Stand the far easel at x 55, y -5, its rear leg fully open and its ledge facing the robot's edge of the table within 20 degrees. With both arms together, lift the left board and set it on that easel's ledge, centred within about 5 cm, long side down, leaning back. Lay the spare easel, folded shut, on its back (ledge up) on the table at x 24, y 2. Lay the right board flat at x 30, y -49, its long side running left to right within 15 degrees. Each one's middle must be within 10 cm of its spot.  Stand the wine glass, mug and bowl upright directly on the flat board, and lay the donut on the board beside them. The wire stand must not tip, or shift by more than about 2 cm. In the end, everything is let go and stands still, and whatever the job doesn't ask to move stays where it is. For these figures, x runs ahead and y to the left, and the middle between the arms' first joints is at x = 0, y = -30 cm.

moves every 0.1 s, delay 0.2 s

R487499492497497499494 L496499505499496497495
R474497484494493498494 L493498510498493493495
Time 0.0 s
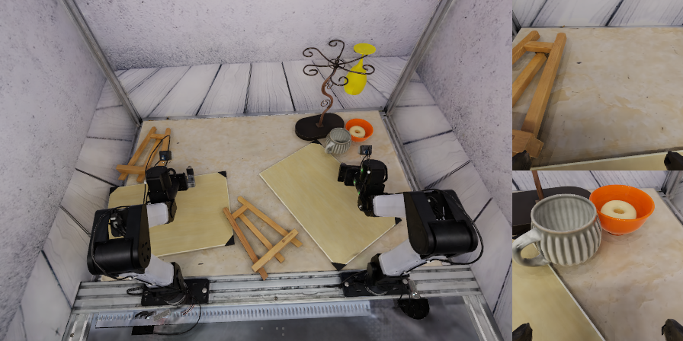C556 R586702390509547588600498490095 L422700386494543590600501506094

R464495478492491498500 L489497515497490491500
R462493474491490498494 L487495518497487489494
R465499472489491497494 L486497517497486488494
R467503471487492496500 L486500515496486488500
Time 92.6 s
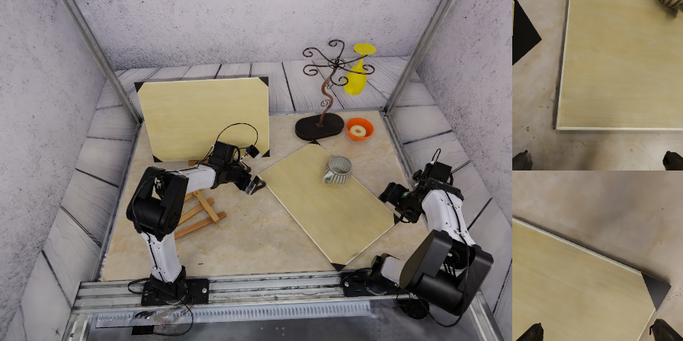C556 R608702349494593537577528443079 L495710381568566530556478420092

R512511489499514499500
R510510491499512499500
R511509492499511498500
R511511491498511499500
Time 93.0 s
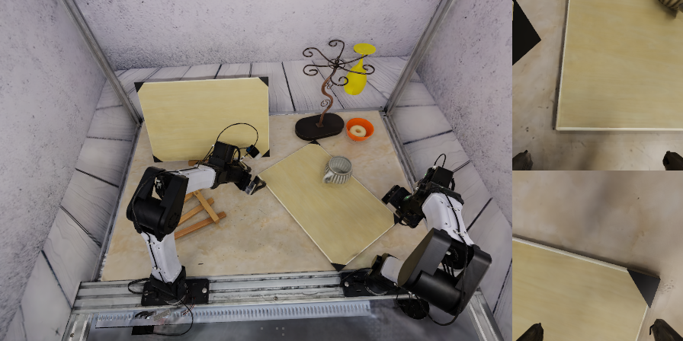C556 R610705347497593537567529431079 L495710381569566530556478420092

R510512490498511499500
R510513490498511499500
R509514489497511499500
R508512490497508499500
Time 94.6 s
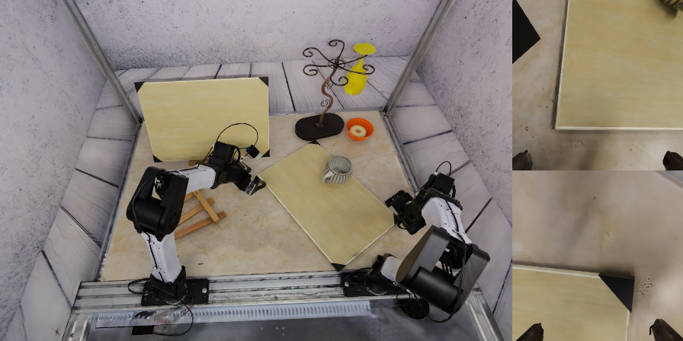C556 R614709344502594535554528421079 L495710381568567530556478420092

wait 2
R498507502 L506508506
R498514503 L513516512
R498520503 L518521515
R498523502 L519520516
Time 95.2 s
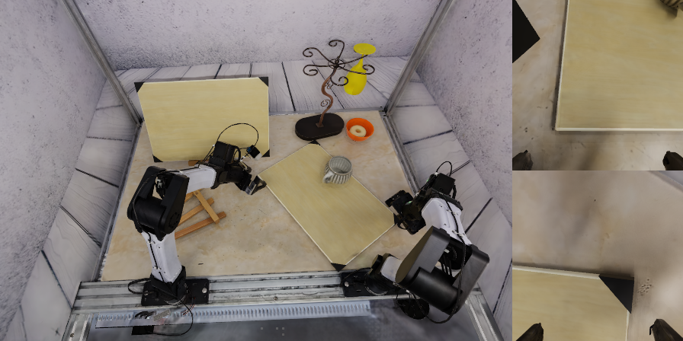C556 R614710344503594535554528421079 L496712381568567529556477420092

R498520503 L515512515503498499500
R499517505 L512505514504498498500
R499513506 L508503511503498499500
R499511506 L506505508502498499500
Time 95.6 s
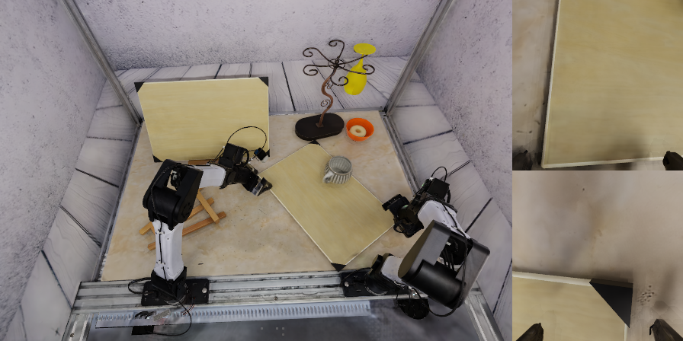C556 R613716344502594534553528420079 L502719384568568527555476420092

R497510506 L504506504
R496509506 L503508500
R493508508 L503508495
R491507510 L504508490
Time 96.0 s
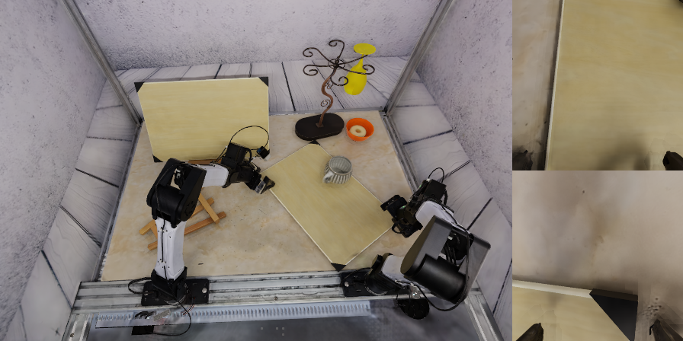C556 R614718345503593535554528421079 L504719387569566529555478419092

R489507512 L505509486
R487507513 L505508483
R490507513498498503500 L500508481498496502500
R491506516499495504500 L498508477496495502500
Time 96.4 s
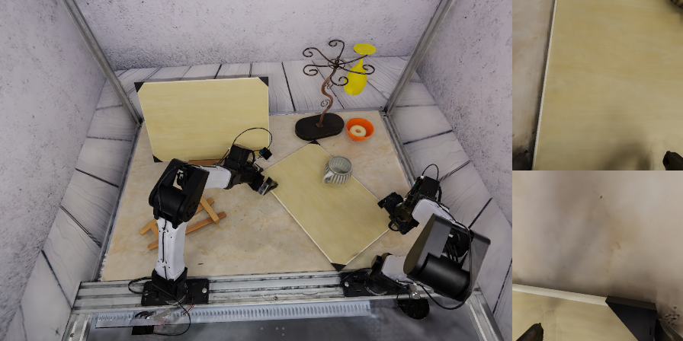C556 R613719348506593536555527421079 L507720386570565531555479419092

R492506522501491505500 L495508471494493502500
R493506526501488505500 L494507467493491502500
R492506530502484505500 L493507464492489502500
R491506532502482506500 L494507464492488502500
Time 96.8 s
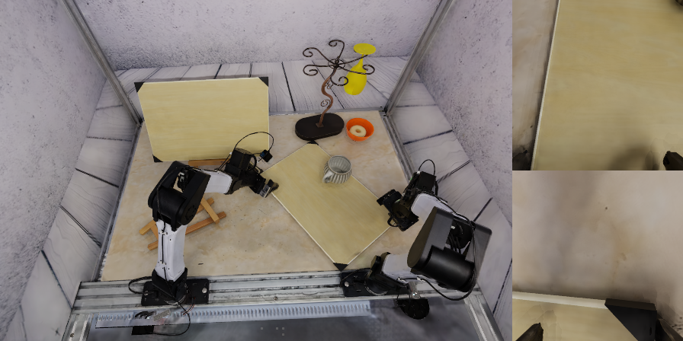C556 R614719351507594533556523420079 L507720384567565537560483422092

R489506533503481506500 L494506465492488501500
R487506534503480507500 L494506465492488501500
R484506533502480507500 L494506465492487501500
R500500500500500500500 L500500500500500500500
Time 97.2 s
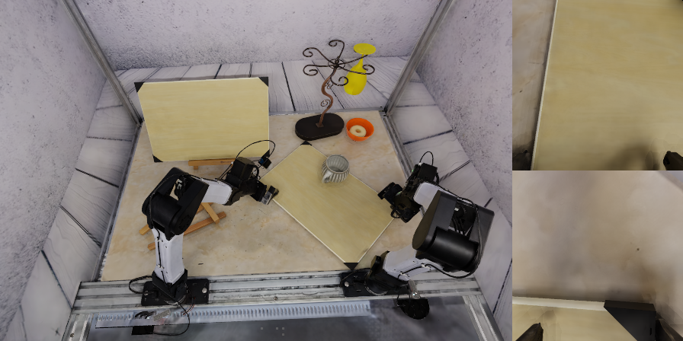C556 R617719358505594533563522426079 L506720377560567544570482431093

R500500500500500500500 L500500500500500500500
R496500491 L501499502
R497501497 L499500497
R498502498 L497500498
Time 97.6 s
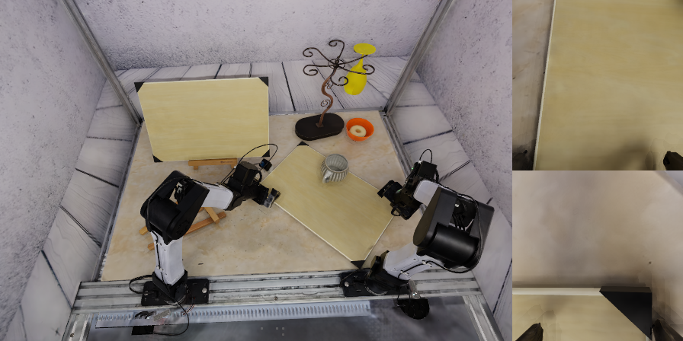C556 R616719359505594533566522428079 L507720375558567545572482433093

R498502498 L497500498
R500501500500493505500 L491500494497499500500
R501501502500487508500 L485500490494498499500
R500503506499487509500 L488501486493499500500
R495505512499489507500 L491502482493500501500
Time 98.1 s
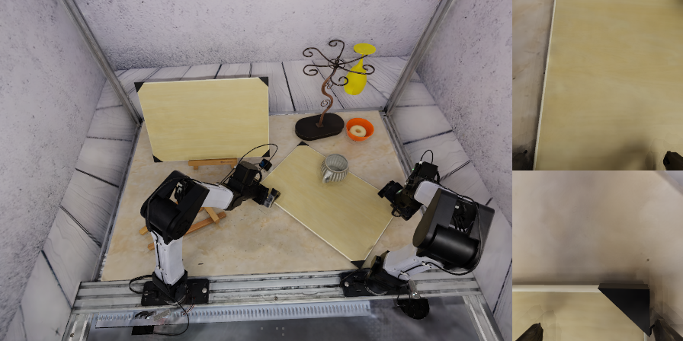C556 R617719359502594534566524429079 L506720375559567545572482433093

R489506515498491506500 L496503479494499502500
R485507516497492506500 L499504475495498502500
R485507518497491505500 L499504472495496503500
R486506518497491505500 L501504470495495502500
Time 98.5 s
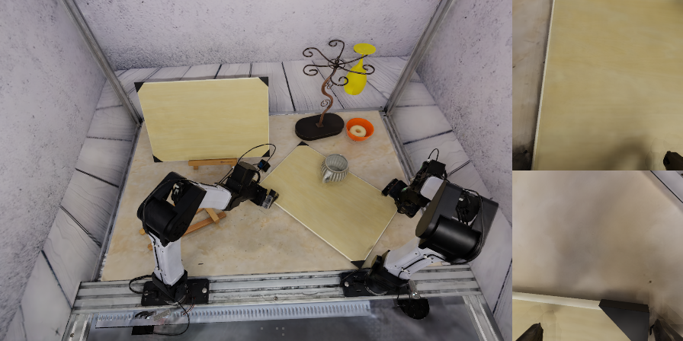C556 R619719363497594533570526433079 L505720372557569544574480435093

R485506519498489505500 L501503470494494501500
R485506520499487506500 L501503470494494500500
R484505520500486506500 L502502470494493500500
R483505520500485506500 L502502471494493500500
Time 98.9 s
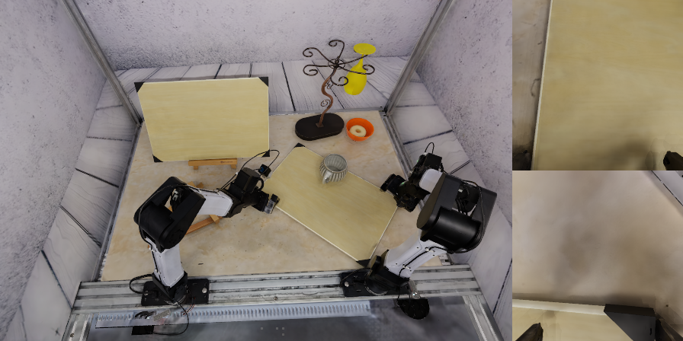C556 R619719367497595531573523435080 L505720368553571547578482440093

R481505520500485506500 L502502471495492500500
R480505521500485507500 L502502472495492499500
R479505521500485507500 L502502473495492499500
R478505521500485508500 L503502474495492499500
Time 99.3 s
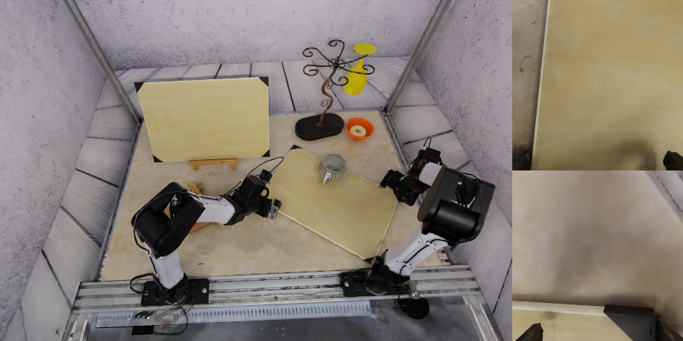C556 R620719372496595530579522442080 L506720361547572550583482447093

R477505520500484508500 L503502475495491499500
R476505520500484508500 L503502474495491499500
R475505520500484508500 L503502474495491499500
R474505520500484508500 L502501474495492498500
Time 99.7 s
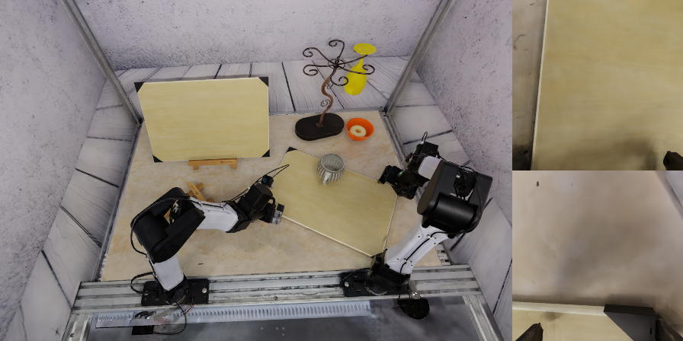C556 R620719378494595530584521450080 L508720356542573554588482455093

R473505519499484509500 L502501475495492498500
R472505519499485509500 L503501476495491498500
R471505518499485509500 L503501476495491498500
R471505517499485509500 L504501477495491499500
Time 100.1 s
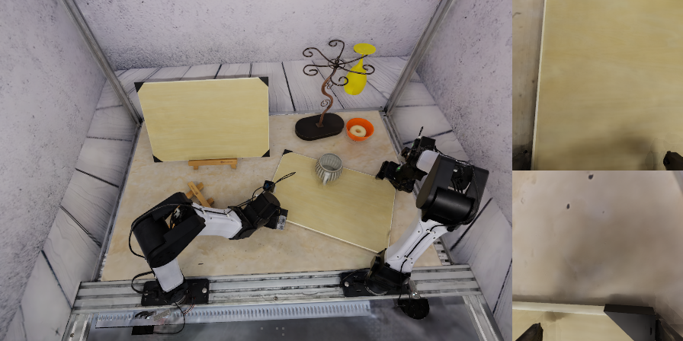C556 R620719383491595529588521457080 L509720352538574556591482462093

R470505517499484509500 L505501478494491498500
R470505517499485508500 L506501478494490498500
R469505517499485508500 L506501479495490498500
R469505516498485508500 L507501480495490498500
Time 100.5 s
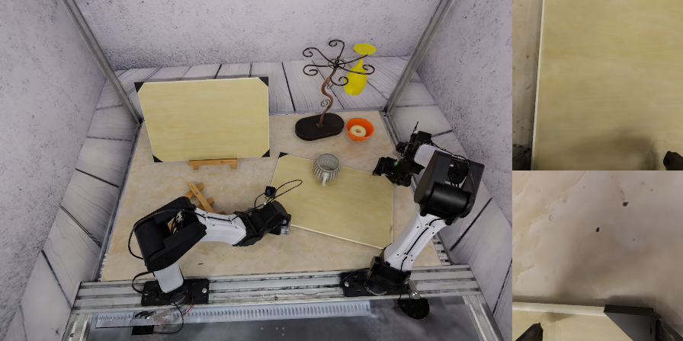C556 R618719389488595528592521467080 L511720346532575558594482471093

R469505516498485509500 L508500482496490498500
R469505515498485509500 L509500485496489498500
R469506514498485508500 L509501485497489498500
R468506513498485508500 L509500486497489498500
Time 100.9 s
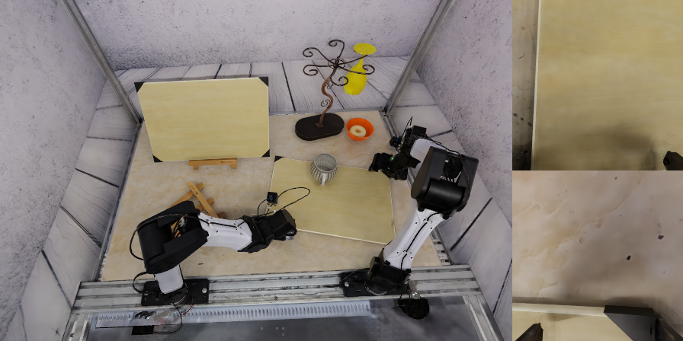C556 R615719394486595528594521475080 L513720341528576558596482479093

R467506513498485508500 L510500485497490498500
R467506513497485508500 L511500485497490497500
R466507512497485509500 L511500486497489497500
R466507511496485509500 L511500486498489497500
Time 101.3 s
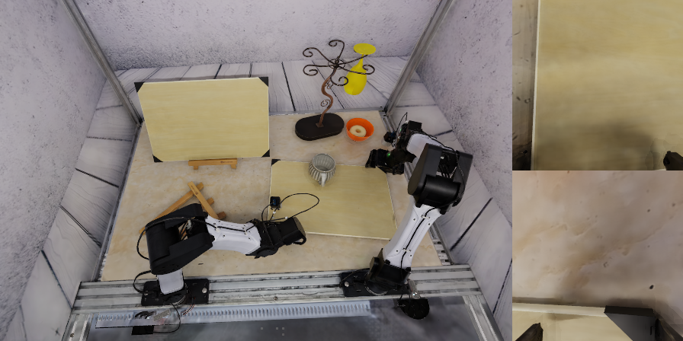C556 R613719399484595527596521484080 L516720337522578559598482487093

R465507509496485509500 L511500486498489497500
R464508508496485509500 L512500486498489497500
R464508507496485508500 L512500487498489497500
R464508507496485508500 L512500488498489497500
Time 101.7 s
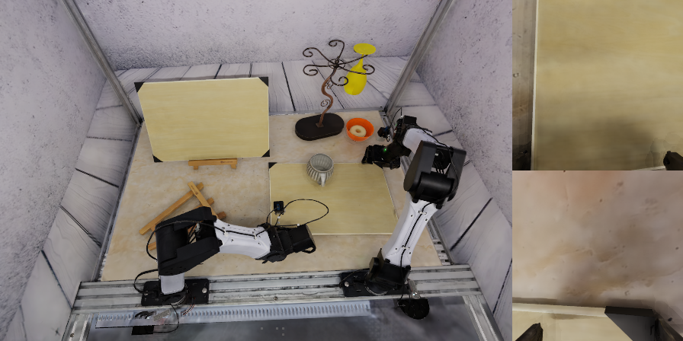C556 R610719404482595526598521493080 L519720333517579559598482496093

R467508503495488508500 L508500492499491497500
R470508498495490509500 L505500495499494497500
R483504492495493509500 L493497501499496497500
R494500488495494509500 L482494504500497498500
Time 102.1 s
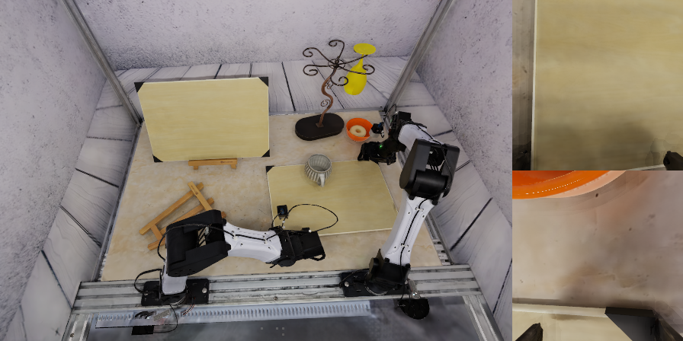C556 R607719408480595525598520501080 L522720330512580559598481504093

R497489489495495509500 L479484504
R499480491495495508500 L478474502
R495470496499492503500 L483471503499504504500
R490464498502487499500 L484475503498510509500
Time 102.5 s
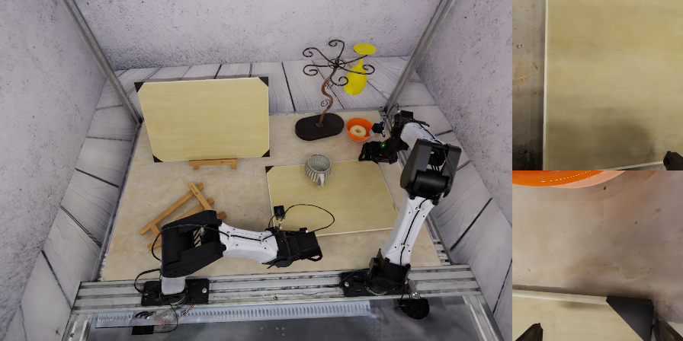C556 R608716407477595522597523504080 L520719329514580559598479506093

R487471496502488498500 L485484503498510511500
R484465501505485495489 L485485502497514513500
R481457508509482492489 L485482501496518514500
R477456515511480490483 L482478502496521515500
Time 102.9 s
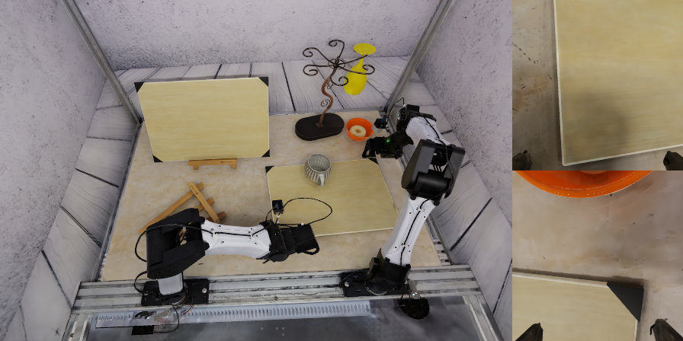C556 R608709406476595521597522511078 L517713329514582555599483500093

R476459518512478489489 L480476503496523515500
R475468520511478489483 L476477502495524515500
R476475521511479489489 L472479500495525515500
R477483523511479489483 L467480500494526514493
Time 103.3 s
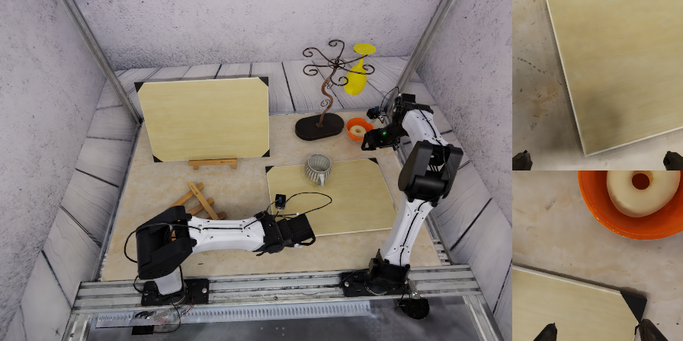C556 R601698412480594528594510532055 L513708330514587547598495479093

R478487527512479488488 L464480500494527514493
R481492532513480488488 L457482500493527513493
R483498537514480487494 L450486498493527514500
R488503530510485490500 L459493495494521511500
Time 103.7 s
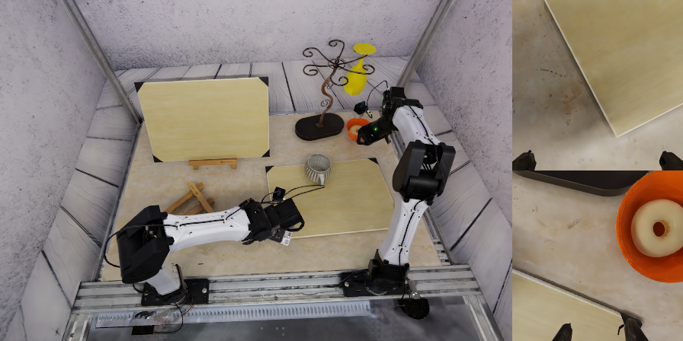C556 R595696416483593532588499548037 L506702331515591539592502460086

R493513528508487491500 L457496493494519510495
R496520528507488491500 L454497494494518509495
R497523530508488491500 L447495496494518509500
R495519524507491493500 L445492497494515507500
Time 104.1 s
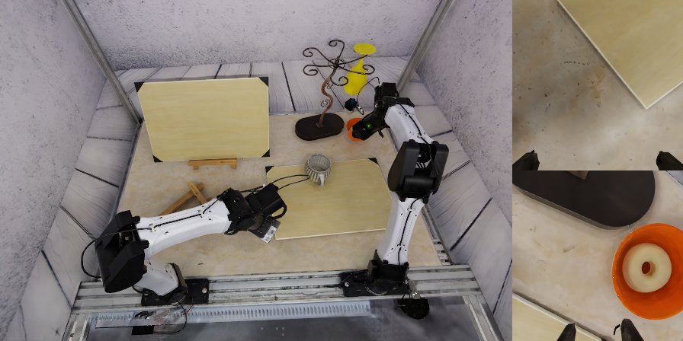C556 R592695424488590541579484559033 L493698331515594530581505442080

R493513517505493496500 L447494495494514505500
R493509510503495498500 L447497493494513505500
R494509506500496499500 L461500491495511505500
R494511503499497499500 L462500490495508504500
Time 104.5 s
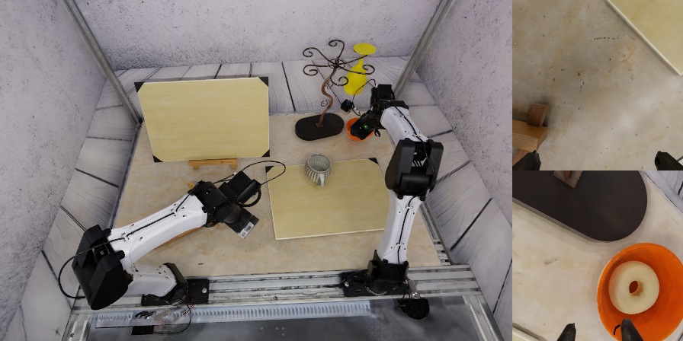C556 R592698429490588546575476562033 L479694333515595526576505436080

R493511502499497499500 L460500492495505502500
R494510502 L451500493495503501500
R495509502 L462500492496503501500
R498507500 L465501490496502501500
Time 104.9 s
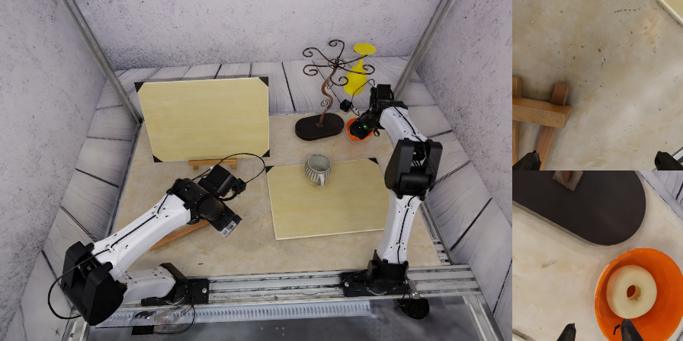C556 R591698430490588546573475563033 L467692333515596522574504433080

R500504499 L464502491496500500500
L457501492496497500500
L466501491497498500500
L474502490497500499500
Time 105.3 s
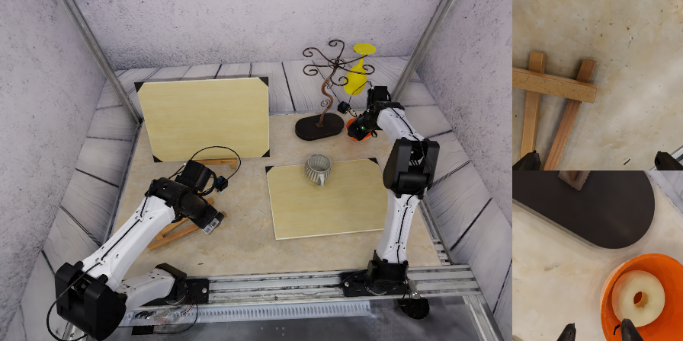C556 R590701430490588545572475565033 L453691334514597522578503438080

L478503490497500499500
L478503491498498499500
R500498500 L481503491498498499500
R501498500 L486503490
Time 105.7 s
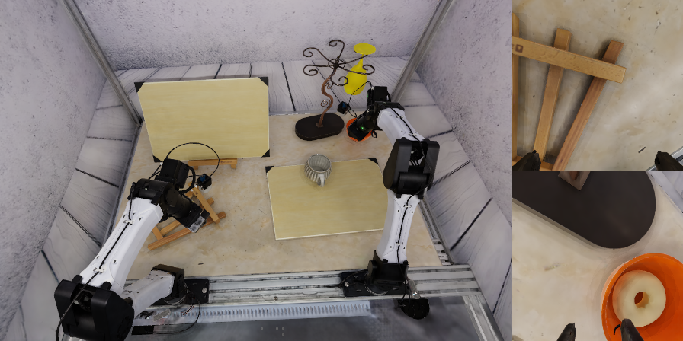C556 R590701430490589545572475565033 L446690334514597522581502441080

R500498500 L489503490498500499500
R500498500 L491503490498500499500
R501498500 L491503491498499499500
R501498500 L491503491498499499500
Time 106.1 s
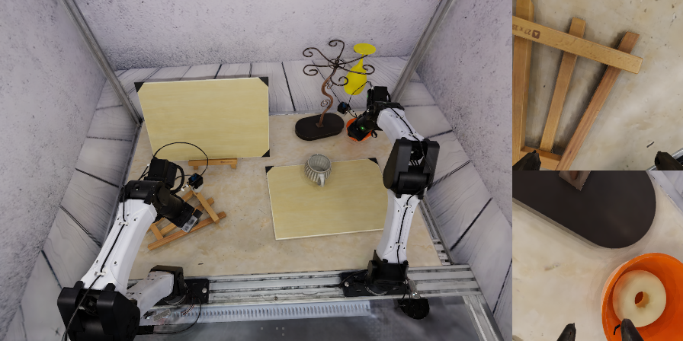C556 R590701430489589545572476565033 L440690334514596523583502444080

R500498500 L491503492498499498500
R500498500 L495503491
R500498500 L498503491
R500498500 L501503491
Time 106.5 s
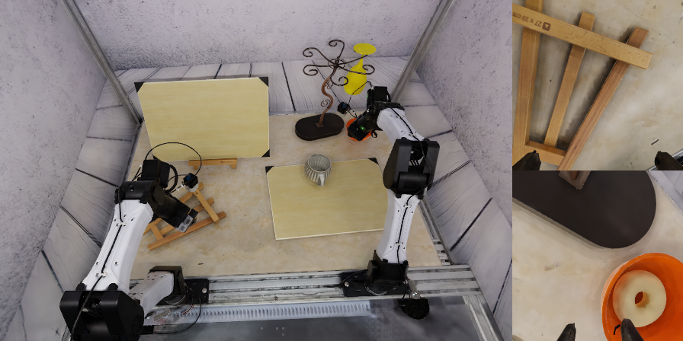C556 R590701430489589545572476565033 L437690334514596523584501446080

R500498500 L501504491
R501498500 L500504491
R500498500 L500504491
R500498500 L500503493
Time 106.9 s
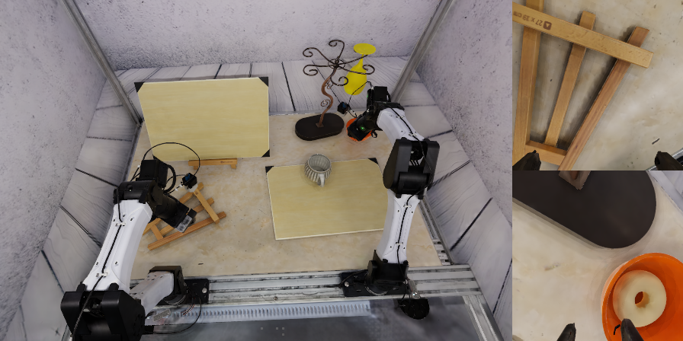C556 R590701430489589545572476565033 L437690334514596523584501445080

R500498500 L501501496
L501501498
R500498500
hold
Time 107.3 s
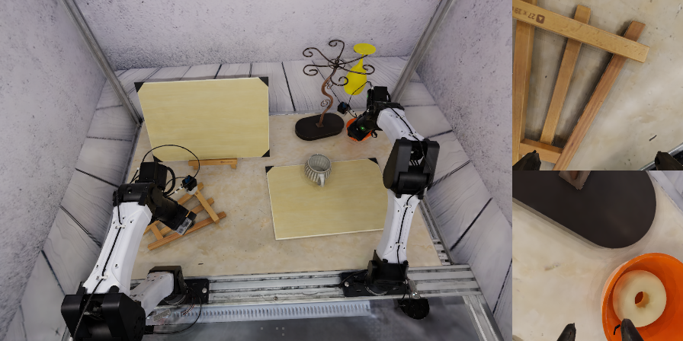C556 R590701430489589545572476565033 L437690332515596522583499445080

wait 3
R502510506
R504521511
R505529515500500501500
R505537516
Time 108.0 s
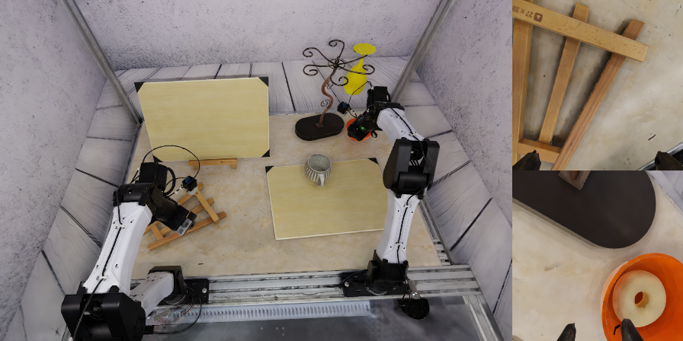C556 R590701430490588546572475565033 L438691332515597521583499445080

R504535514
R505527513500499501500
R504514512
R503507512503499501500
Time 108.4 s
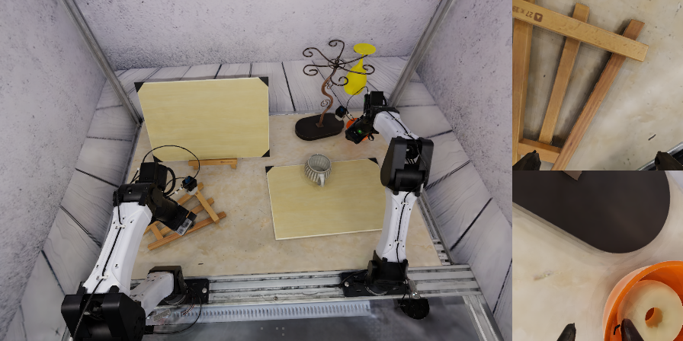C556 R590709432489589544572477565033 L438691332515597521583499445080

R502507510
R501509508
R502510506
R502510506
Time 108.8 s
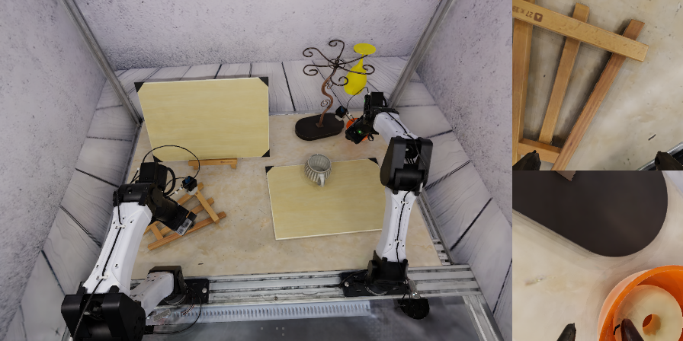C556 R591710434489588546572475565033 L438691332515597521583499445080

R502510505500500501468
R502510505500500501468
R501511505499500501487
R500511503499500501495
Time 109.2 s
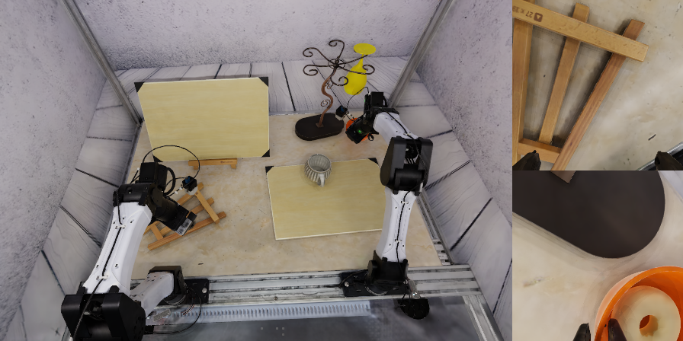C556 R591709434489588547572475565010 L438691332515597521583499445080

R500511501498500500495
R500511498498500500495
R500504496
R499497495
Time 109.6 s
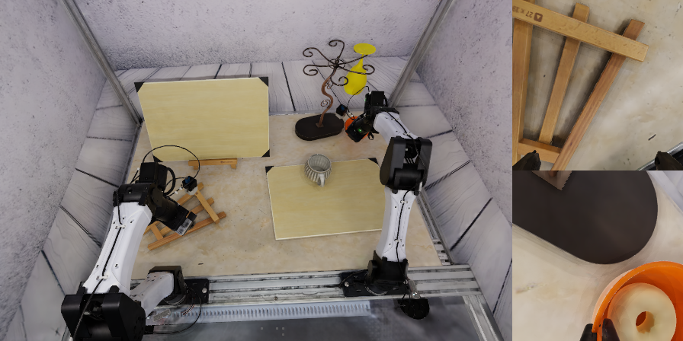C556 R591709436488587548572474564006 L438691332515597521583499445080

R499490493497500500495
R499483492497500500495
R492475482496503500495
R487467473496507500495
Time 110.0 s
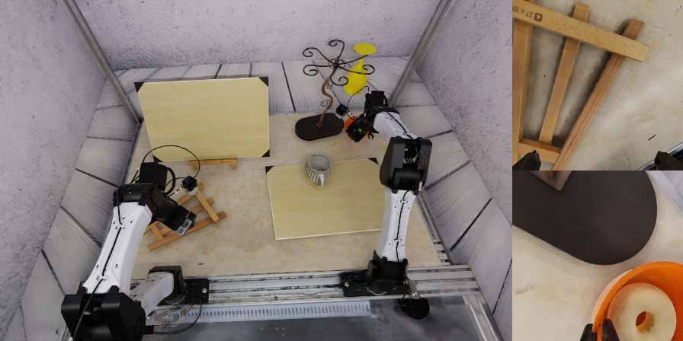C556 R591709436488587548572475564006 L438691332515597521583499445080

R483459465496510500495
R484458466497509500495
R479453469499507500495
R478449472503507499495
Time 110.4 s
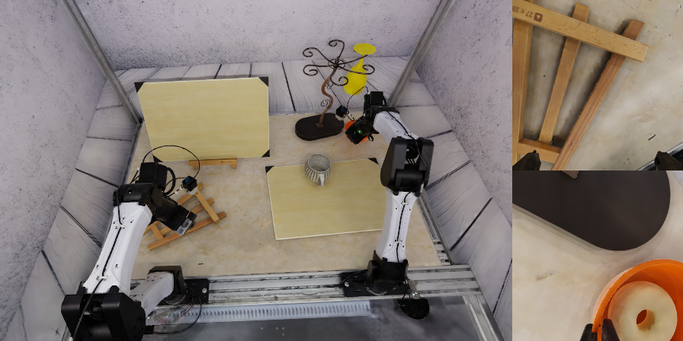C556 R589708430490590542575480563006 L438691332515597521583499445080

R476443471505507498495
R480443479507506498495
R479441481509505498495
R479444480509504498495
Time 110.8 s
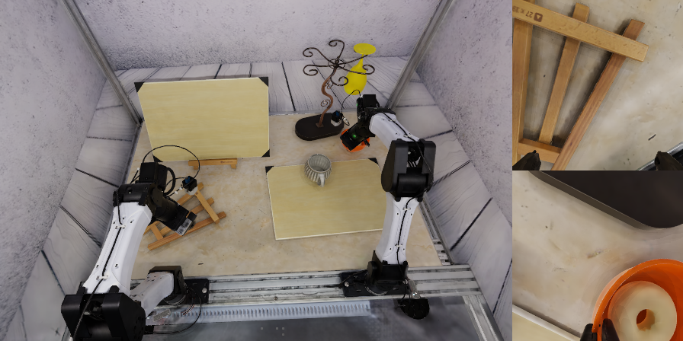C556 R581704418491593535578485560006 L438691332515597521583499445080

R476448472507504497495
R479451479507503497495
R478452478508503498495
R478453476508503498495
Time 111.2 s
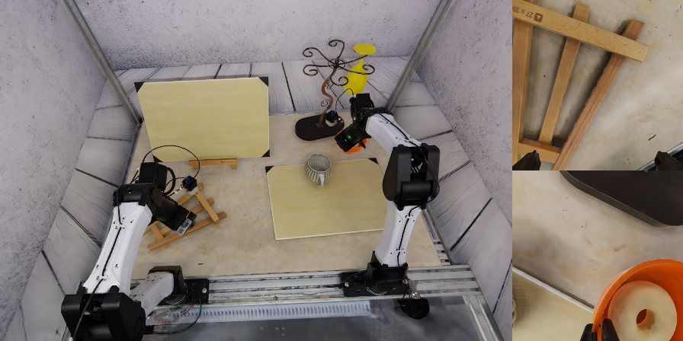C556 R575698412492593535579485559006 L438691332515597521583499445080

R475454470507503498495
R480456477508502498495
R478456477508501499495
R478458474508501499495
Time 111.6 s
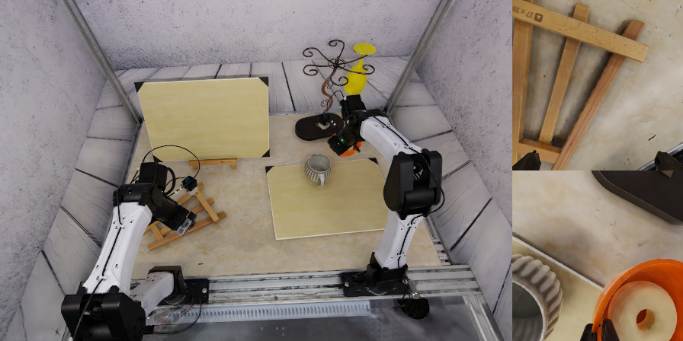C556 R565693403492594534578484560006 L438691332515597521583499445080

R475459469507501498495
R480461474507501498495
R479461474508501499495
R479464473508501499495
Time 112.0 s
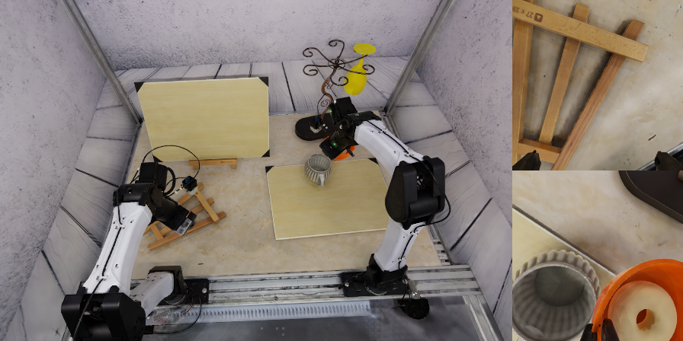C556 R557688395493594534577483562006 L438691332515597521583499445080

R473466466506499499495
R476468470506499501495
R478470471506499501495
R480471471507500501495
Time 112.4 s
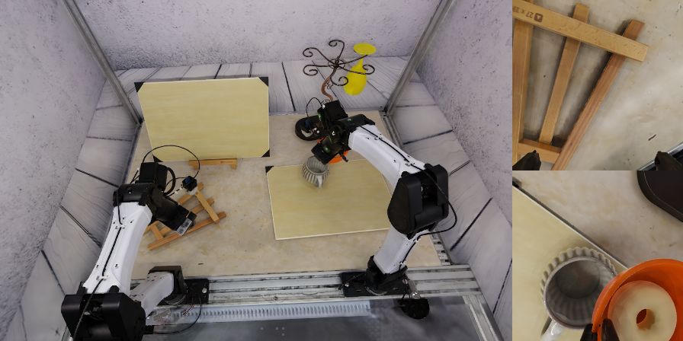C556 R550685389493593535575482564006 L438691332515597521583499445080

R476470468507499500495
R480470474508499500495
R480471474508499501495
R482474474509500500495
